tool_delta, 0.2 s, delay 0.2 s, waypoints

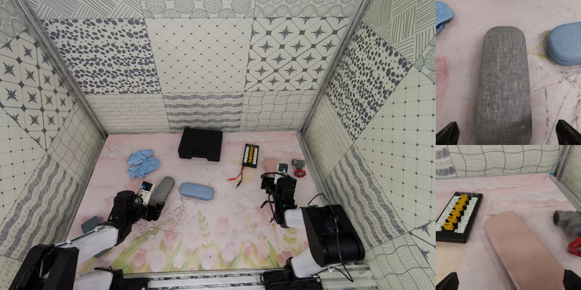R 269 805 479, 13 39 91, 99 -3 -13, 92. L -270 843 376, 28 65 71, 93 -1 -36, 87. Camera 898, 1 77 63, 100 -1 0

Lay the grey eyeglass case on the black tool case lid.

L507496535501503501499
